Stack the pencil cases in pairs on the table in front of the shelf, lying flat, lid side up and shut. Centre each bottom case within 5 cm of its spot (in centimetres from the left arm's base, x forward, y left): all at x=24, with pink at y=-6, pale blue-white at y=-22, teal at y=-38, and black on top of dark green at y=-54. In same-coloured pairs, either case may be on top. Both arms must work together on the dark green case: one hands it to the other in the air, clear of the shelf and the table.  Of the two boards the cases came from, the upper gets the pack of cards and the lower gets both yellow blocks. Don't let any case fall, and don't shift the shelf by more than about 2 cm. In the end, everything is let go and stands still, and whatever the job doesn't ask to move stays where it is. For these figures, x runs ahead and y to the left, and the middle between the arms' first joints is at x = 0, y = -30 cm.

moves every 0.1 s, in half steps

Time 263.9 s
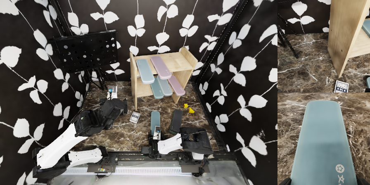C551 R534713335509542590599501490073 L470625345503544590600500496088

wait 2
R494514498502502504490
R492530493504504506490
R494528494502502504490
R490518495500502506490
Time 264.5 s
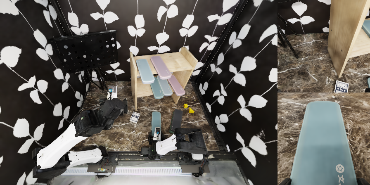C551 R535716335511539591599499488073 L470625345503544590600500496088

R488510493495500508517
R488508493496500506517
R488510493496500506515
R488508493495500508500
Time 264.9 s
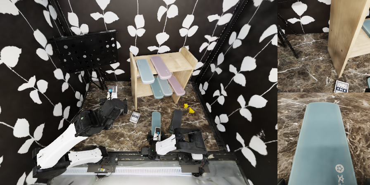C551 R535717335511539591599499488089 L470625345503544590600500496088

R486506493495500508500
R486506493495500508500
R494480496494496498500
R504456498493496485500
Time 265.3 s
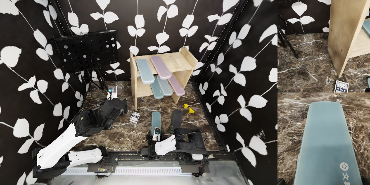C551 R534716335510539591599500489089 L470625345503544590600500496088

R501420512493490487500
R490392525492486493500
R491388545492480495500
R496400560493476491500
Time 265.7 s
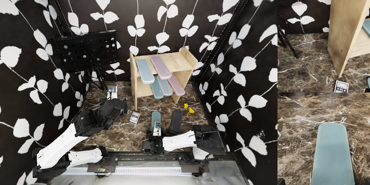C551 R532700339504541591600502494089 L470625345503544590600500496088

R505410567491470485500
R503410570489466483500
R503398576489462487500
R502390580489458489500
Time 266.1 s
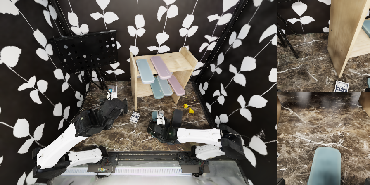C551 R537685352498546589600497504089 L470625345503544590600500496088

R500380582492460495495
R494370582496462502495
R495384570502474506500
R500402556503484508500
